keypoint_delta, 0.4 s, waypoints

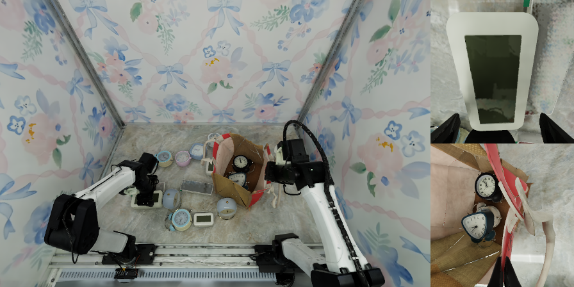R 213 637 362, -18 86 47, 96 25 -9, 3. L -291 816 348, 1 100 2, -8 -2 100, 87. Camera 884, 0 78 63, 100 0 0

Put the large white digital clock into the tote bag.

R500500500504501500495499500 L499529500498503488499497498
